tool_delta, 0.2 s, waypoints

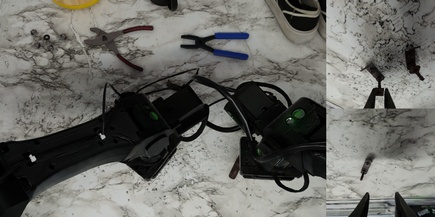R 173 779 168, 0 100 0, 100 0 -6, 37. L -27 816 197, 4 100 3, 63 -5 78, 12. Camera 858, -1 94 35, 100 1 0

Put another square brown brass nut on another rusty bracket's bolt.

R500500500500500500501 L501496513505501500488
